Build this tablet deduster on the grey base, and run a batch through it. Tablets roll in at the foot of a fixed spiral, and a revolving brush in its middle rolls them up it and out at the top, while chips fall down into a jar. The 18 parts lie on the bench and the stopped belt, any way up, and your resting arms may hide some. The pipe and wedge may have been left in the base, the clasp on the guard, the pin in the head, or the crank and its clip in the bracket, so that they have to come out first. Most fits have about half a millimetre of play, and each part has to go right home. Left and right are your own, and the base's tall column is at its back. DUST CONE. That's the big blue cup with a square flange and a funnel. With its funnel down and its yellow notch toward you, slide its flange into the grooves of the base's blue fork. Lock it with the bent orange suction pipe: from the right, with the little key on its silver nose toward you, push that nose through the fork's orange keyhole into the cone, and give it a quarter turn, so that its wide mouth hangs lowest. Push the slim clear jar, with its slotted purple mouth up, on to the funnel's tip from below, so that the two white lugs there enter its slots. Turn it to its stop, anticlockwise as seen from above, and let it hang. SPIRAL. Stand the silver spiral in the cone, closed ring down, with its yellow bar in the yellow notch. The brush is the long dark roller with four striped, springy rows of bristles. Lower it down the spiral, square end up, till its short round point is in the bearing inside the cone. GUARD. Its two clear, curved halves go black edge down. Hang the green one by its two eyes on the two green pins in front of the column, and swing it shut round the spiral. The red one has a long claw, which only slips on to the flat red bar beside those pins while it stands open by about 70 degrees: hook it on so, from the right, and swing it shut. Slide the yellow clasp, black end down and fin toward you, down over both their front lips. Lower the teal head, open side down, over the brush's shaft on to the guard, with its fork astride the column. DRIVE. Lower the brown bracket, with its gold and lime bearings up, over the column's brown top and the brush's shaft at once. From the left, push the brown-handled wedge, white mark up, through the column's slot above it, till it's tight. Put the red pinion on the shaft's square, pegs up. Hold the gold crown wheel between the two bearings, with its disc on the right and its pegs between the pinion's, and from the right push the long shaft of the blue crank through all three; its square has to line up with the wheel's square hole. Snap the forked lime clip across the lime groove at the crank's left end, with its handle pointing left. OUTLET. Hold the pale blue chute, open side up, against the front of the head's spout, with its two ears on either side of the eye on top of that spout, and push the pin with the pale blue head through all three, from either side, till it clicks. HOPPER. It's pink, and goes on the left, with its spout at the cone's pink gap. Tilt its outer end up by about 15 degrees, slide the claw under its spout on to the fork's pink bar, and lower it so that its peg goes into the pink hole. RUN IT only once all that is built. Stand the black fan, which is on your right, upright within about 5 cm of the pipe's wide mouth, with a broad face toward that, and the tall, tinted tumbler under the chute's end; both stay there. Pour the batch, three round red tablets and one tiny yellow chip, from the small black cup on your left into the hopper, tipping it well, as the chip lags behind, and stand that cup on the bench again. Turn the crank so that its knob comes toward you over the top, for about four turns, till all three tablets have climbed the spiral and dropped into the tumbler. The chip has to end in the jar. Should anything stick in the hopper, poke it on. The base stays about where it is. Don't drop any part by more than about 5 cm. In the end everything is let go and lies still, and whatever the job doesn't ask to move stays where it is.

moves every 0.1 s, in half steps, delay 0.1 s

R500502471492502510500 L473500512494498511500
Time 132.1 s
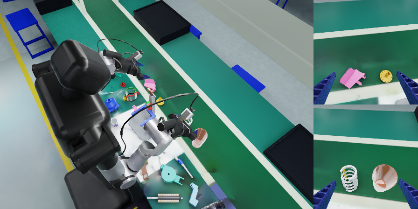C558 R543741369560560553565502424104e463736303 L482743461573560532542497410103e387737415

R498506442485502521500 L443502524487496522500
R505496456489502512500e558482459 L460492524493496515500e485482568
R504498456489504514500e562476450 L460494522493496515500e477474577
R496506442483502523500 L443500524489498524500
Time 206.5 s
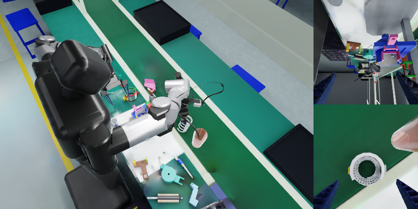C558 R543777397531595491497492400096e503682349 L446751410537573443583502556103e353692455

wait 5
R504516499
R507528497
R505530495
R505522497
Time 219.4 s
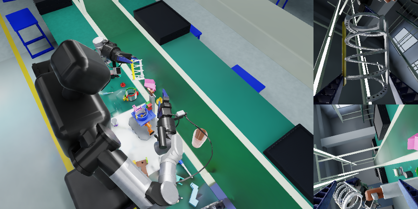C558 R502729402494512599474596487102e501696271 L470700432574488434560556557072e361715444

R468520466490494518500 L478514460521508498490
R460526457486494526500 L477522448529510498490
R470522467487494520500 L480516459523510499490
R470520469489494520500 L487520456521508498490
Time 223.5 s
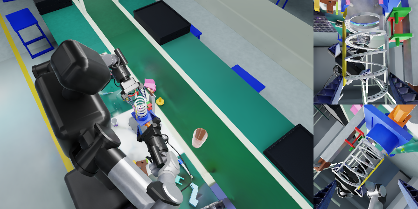C558 R481744378471529591437566459102e502681266 L477738395553549431579500561072e374714451

L500506500
L500506502
L500506500
L500506500
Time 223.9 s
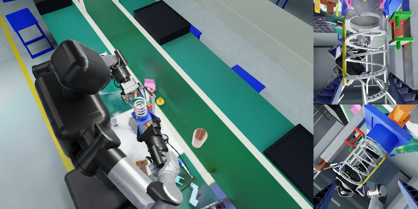C558 R481744378471529591437566459102e502681266 L477739395553549431579500561072e374714451

L502508500
L500508500
L500506500
L500506500
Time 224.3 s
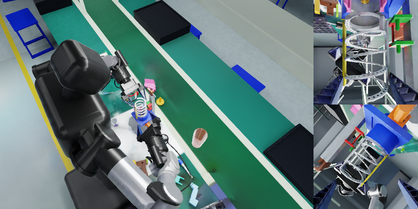C558 R481744378471529591437566459102e502681266 L477741395553549431579500561072e374715450

L500508500
L500510500
L500512500
L500512500
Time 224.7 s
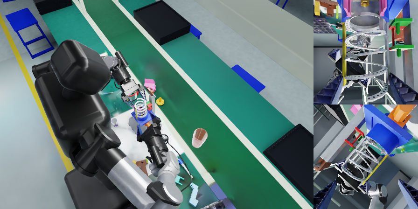C558 R481744378471529591437566459102e502681266 L477743395553549431579500561072e373715450

L500508500
L500508500
L500512500
L500512500
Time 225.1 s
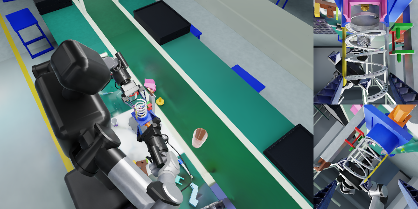C558 R481744378471529591437566459102e502681266 L477744395553549431579500561072e373716449

L500510500
L500510500
L500508500
L500506500
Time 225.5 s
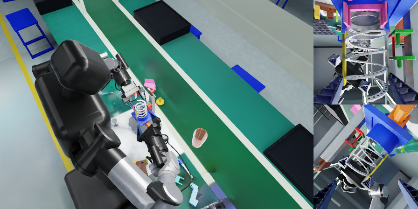C558 R481744378471529591437566459102e502681266 L477746395553549431579500561072e373716448

L500506500
L500506500
L500506502
L500506502
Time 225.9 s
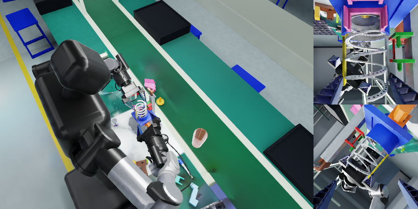C558 R481744378471529591437566459102e502681266 L477747395553549431579500561072e373717448

hold
hold
hold
hold
L500504500502500500514
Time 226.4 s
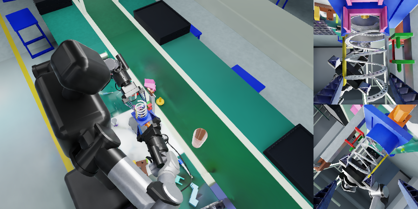C558 R481744378471529591437566459102e502681266 L477747395553549431579500561072e373717448

L500502500502500500512
L500500500500500500509
hold
hold
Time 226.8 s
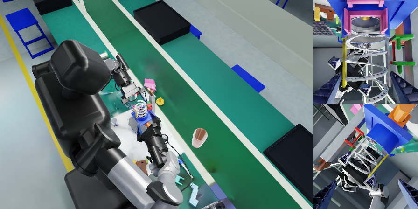C558 R481744378471529591437566459102e502681265 L477748395553549431579500561083e373717448

hold
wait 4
R496502471507496504460 L494496507
R494504441513490505460 L489490514
R496516423511490506460 L486488515
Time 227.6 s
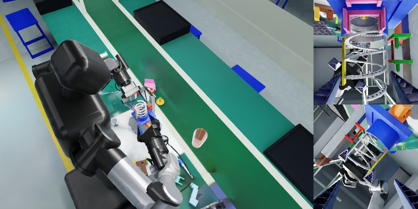C558 R479744371466522591438567460064e501681265 L476746397553549431579500561083e372716449

R500512455505494503464 L490494508
R495516456509494498477 L484488519
R488514442519490496491 L473476531
R485532456517492487500 L470472532503504495520
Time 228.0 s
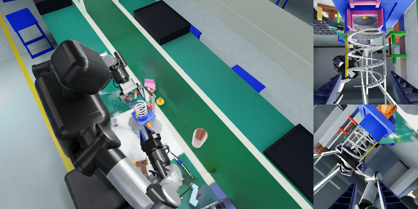C558 R478747361461514591442573464035e499684263 L472742402553549431580499560087e369713450

R486538481515496477500 L472472525502508490520
R482532496519498471500 L477474511503516484511
R483534502517498471500 L483476502505522479500
R483534502515500470500 L488476497505524477500
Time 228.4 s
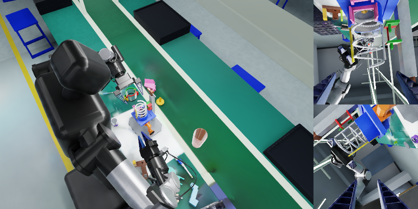C558 R475753360461511591457586472035e497690263 L468738404550545426585488551102e367711451

R487532501513502468500 L490474498505524477500
R488532497507502469500 L494474501503524476500
R491530496504504470500 L497474505503524476500
R492524492501506469500 L501472513503524476500
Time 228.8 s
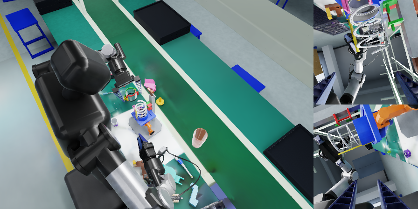C558 R473759359466513593479595478035e494693262 L466732404544539419589471534102e372712452

R494524490496508471500 L505470515506524475500
R499520487494510470500 L509470523506524475500
R500518484490510469500 L513468525503524476500
R503516478486512472500 L518468531503524476500
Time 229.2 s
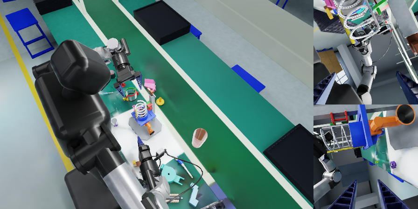C558 R473764357476525594501597474035e490690257 L467726408535535413587453517102e382712454

R504516474485514474500 L518470531503524476500
R505518468483514476500 L518470531505524477500
R506518462480514479500 L518470531505524477500
R507518457478512481500 L513480517501514486500
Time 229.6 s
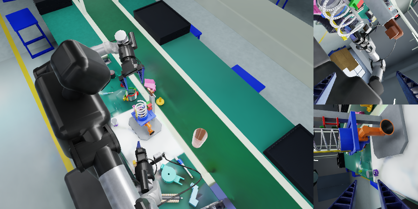C558 R475769350492540591516591461035e484683250 L470720415525533409578438499102e393708457

R509518451475514482500 L505494505e505474515
R512520443472514486500 Le490474516
R511520439470516489500 L498506500
R514520436470516489500e431470469
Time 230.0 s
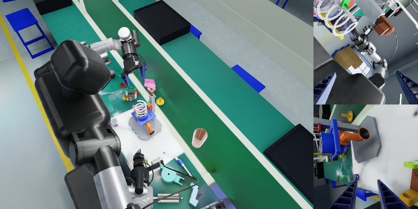C558 R478774337508561579521577439035e473675244 L471719415524532408577437498102e395705459

R514518436472516490500
R519520432470516487500 Le495482511
R519520432468516489500 Le495478513
R519520432468516489500
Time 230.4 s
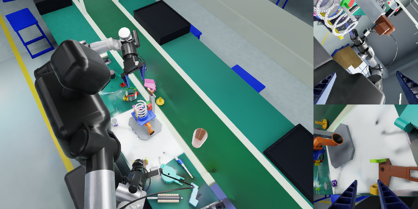C558 R481779323521576562519558421035e455673240 L471719415524532408578437498102e395703460

R518518434470516487500
R518518434470518487500
R519520432470518487500
R518520434470516487500 Le497480512
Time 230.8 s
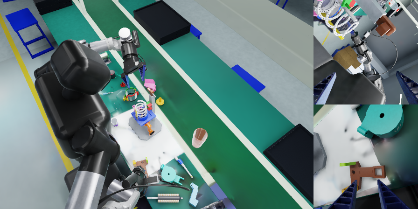C558 R484783311533584543514540410035e438676240 L471719415524532408577437498102e395702461

R517520432468516489500 Le497480512
R516518434470516489500
R518518434470516487500
R517520440472514488500e436548541
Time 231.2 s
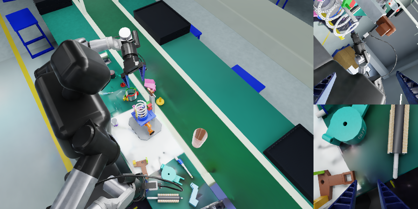C558 R488787296544588518507517402035e424683246 L471719415524532408577437498102e394701462

R513518452477512491500e449544538
R511516459481510494500
R511520476489506495500
R510522490 Le498484508
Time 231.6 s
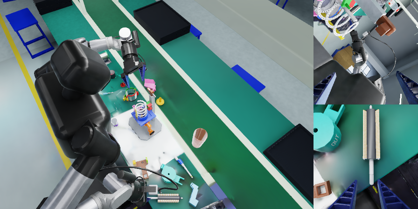C558 R491790288549587503501503400035e416691251 L471719415524532408577437498102e394700462

R511520494 Le498484508
R509518496498502500500
R507514497
R505512497
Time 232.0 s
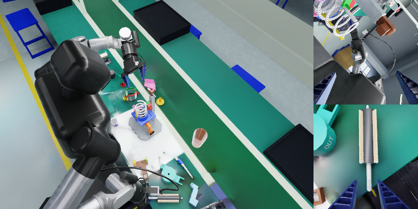C558 R492794288550587502500503400035e417694252 L471719415524532408577437498102e394699463

R505512495
R505512495
R505510497498500500500
R505508497
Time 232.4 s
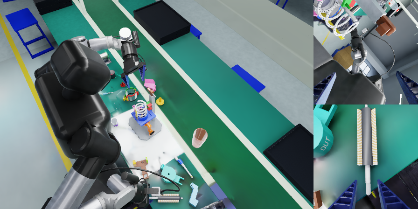C558 R494796287550587502500502400035e418696253 L471719415524532408577437498102e394698463

R500506498
Le501490504
Le501490504
hold
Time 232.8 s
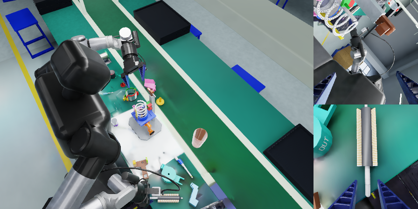C558 R494796287550587501500502400035e418697253 L471719415524532408577437498102e394698463

hold
hold
hold
hold
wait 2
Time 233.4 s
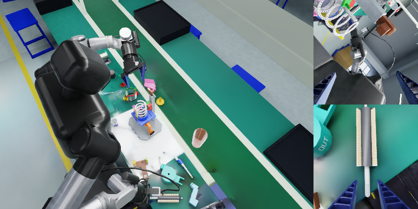C558 R494797287550587501500502400035e418697253 L471719415524532408577437498102e394697463

hold
R508514500
R512524501
R514524501
R512520501
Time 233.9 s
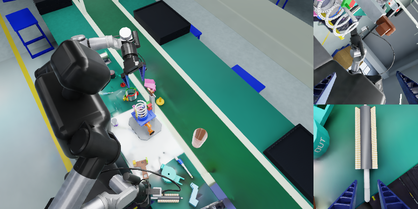C558 R496800287550587501500501400035e420699254 L471719415524532408577437498102e394697463

R510518502
R505514503
R506512501
R506510501
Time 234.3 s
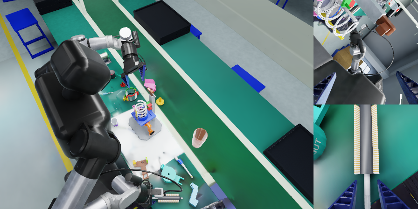C558 R497803287550587501500501400035e421702254 L471719415524532408577437498102e394697463

R506510501
R506510501
R504508501
R502504502500500500465
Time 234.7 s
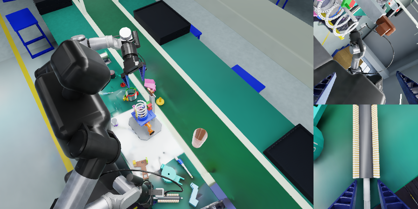C558 R498805287550587501500501400035e422703255 L471719415524532408577437498102e394697463

R500502502498500500465
R502500500498500500480
R500500500500502500491
R500500500502500500491
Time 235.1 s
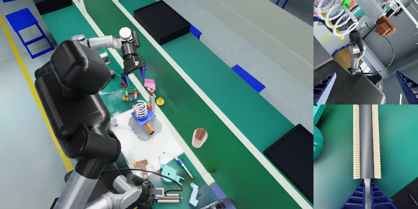C558 R498805287550586500500500400010e422704255 L471719415524532408577437498102e394697463

R500500500502500502491
hold
hold
hold
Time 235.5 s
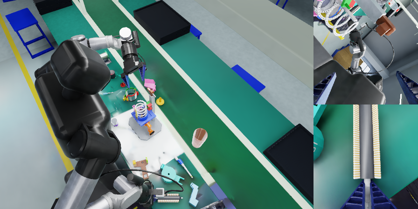C558 R498805287550587501500501400010e423704255 L471719415524532408577437498102e394697463

hold
R500476500
R500452500
R507430514504502501491
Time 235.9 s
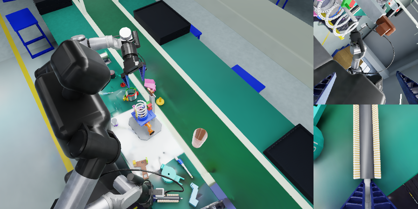C558 R498799287548587500499501400010e424701252 L471719415524532408577437498102e394697463

R511422525507504504491
R519434545517508508491
R524452560522512513491
R524468548516508510491
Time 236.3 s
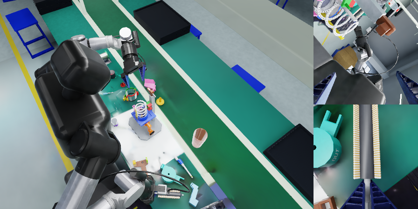C558 R500788295541591507491512401010e429699249 L471719415524532408577437498102e394697463

R523470552517508508491e534522501
R515470561519512514491e540530505
R521470556516510510491
R521470554514508509491
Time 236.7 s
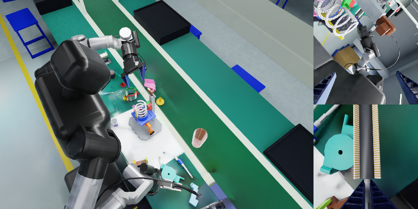C558 R502784304534593514482521404010e437703249 L471719415524532408577437498102e394697463

R515468563519510514491
R518470557516508510491
R517472555516508512491
R513470564519510516491
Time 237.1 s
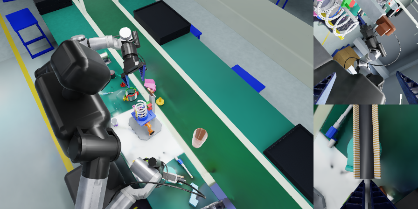C558 R503779316525594523472530409010e446708251 L471719415524532408577437498102e394697463

R519472553516510512491
R515470552516508512491
R510466559517508514491
R511468552514508511491
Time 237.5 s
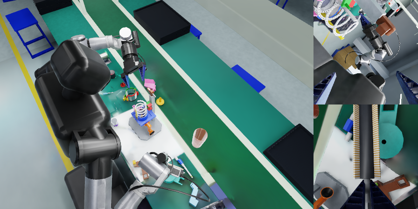C558 R505773328516593533462537415010e455712255 L471719415524532408577437498102e394697463

R508460559515508516491
R507448573518508520491
R507436579520508521491e569520542
R503432579518506522491
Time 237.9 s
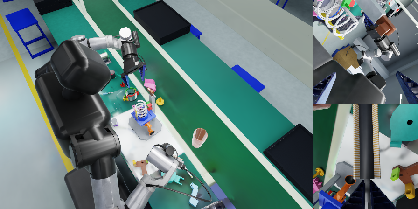C558 R505763341505590543451540422010e466716262 L471719415524532408577437498102e394697463

R497428579518504522491
R494424576516502522491
R490420574513500523491e579476530
R488416575513500523491e582466528
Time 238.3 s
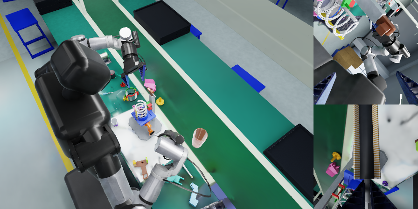C558 R503746359488583554440537429010e482716271 L471719415524532408577437498102e394697463

R487416571513500523491
R484414572513498523491
R484414572513498523491
R484414574513498523491e558468543
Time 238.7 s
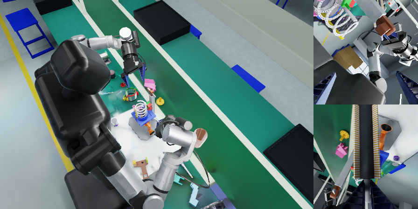C558 R499730371475576560435533432010e494712279 L471719415524532408577437498102e394697463

R480416571513498525491e555464541
R479418567511498525491
R466422564507494526491
R454424560504492528491
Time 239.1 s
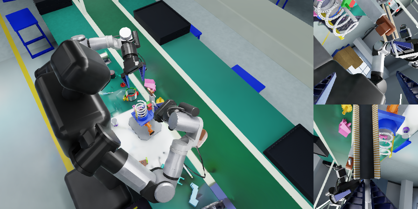C558 R493712387458564564430522432010e504706292 L471719415524532408577437498102e394697463

R441432553500486529491
R434436547497484530491
R427442543496482530491e523474562
R426444539494480529491e519474562
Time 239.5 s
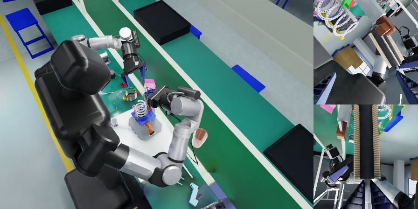C558 R480700395440555558435508425010e508704303 L471719415524532408577437498102e394697463

R454478525496488518491
R483508511499496506491
R495518505
R495512505
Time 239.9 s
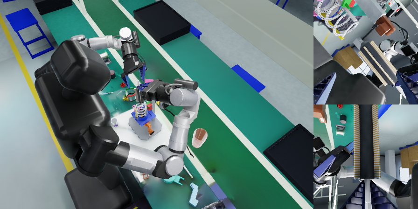C558 R474700398433552553438500421010e509703308 L471719415524532408577437498102e394697463

R495510503502498502491
R496510501
R496510501e502498492
R495510503e502496492
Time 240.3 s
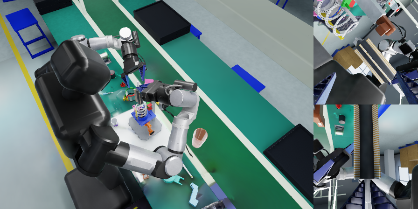C558 R474702398432551553439500421010e508704308 L471719415524532408577437498102e394697463

R498508502
hold
hold
hold
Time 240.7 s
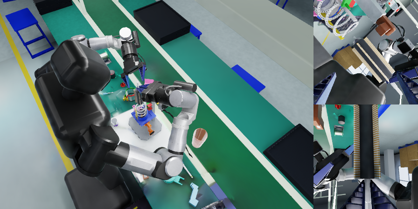C558 R474704399432551553439501421010e507705306 L471719415524532408577437498102e394697463

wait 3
R500530500
R500560498500502502491
R498548498
R500546500
R500556502
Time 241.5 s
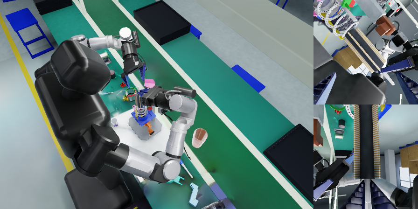C558 R473713399432549554438501421010e505709305 L471719415524532408577437498102e394697463

R498562500
R501556494494500499491
R500500500500500500491
R500500500500500500491
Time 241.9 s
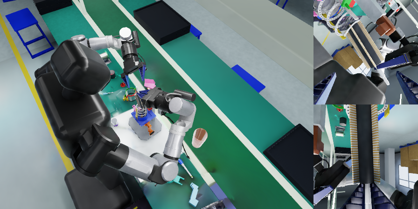C558 R473713400431547555439504421010e504710304 L471719415524532408577437498102e394697463

R502508498
hold
R502496500
hold
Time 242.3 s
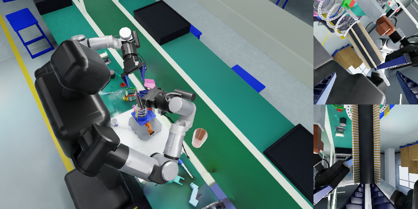C558 R473714399432548555439503421010e504710304 L471719415524532408577437498102e394697463

hold
R503496497494502499491
R506496493490502500491
R503502495494500499491
R500510498
